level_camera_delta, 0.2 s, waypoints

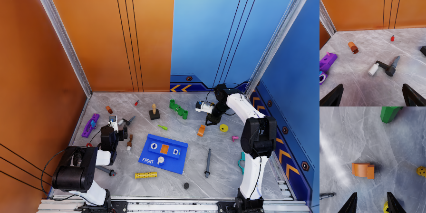R 274 774 563, -24 96 11, 44 0 90, 42. L -253 781 532, -7 35 93, 100 8 4, 91. Camera 872, -1 75 66, 100 1 0

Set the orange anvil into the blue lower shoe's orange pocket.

R492536506500501501499
